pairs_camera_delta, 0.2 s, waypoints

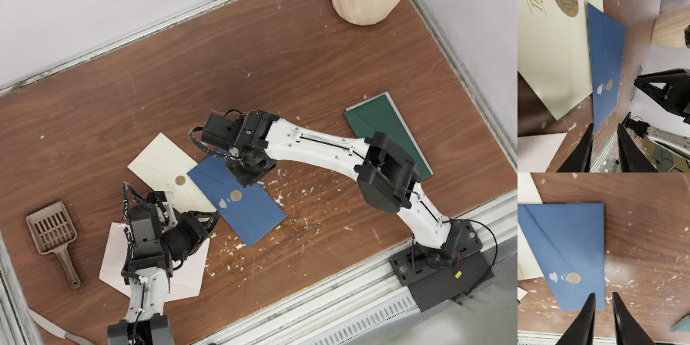R -11 -1 1398, 0 27 96, 77 -62 18, 24. L -102 105 1372, 63 -33 70, 44 -59 -67, 32. Camera 1398, 0 -29 -96

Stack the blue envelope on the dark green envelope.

R: position x=+2 y=+3 z=+16 rotation rx=-0.4 ry=+0.3 rz=-0.1 grip=-5 | L: position x=+1 y=-1 z=+3 rotation rx=-0.1 ry=+0.0 rz=+0.0 grip=+1
